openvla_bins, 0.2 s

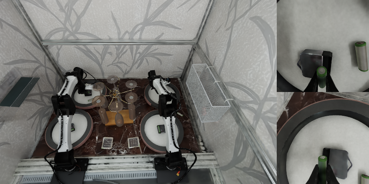R 195 -19 1091, 46 24 85, 43 78 -46, 14. L -444 5 1082, 3 48 88, 17 86 -48, 13. Camera 904, 1 -63 -78

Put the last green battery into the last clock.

128 128 128 128 128 128 0 128 128 128 128 128 128 0
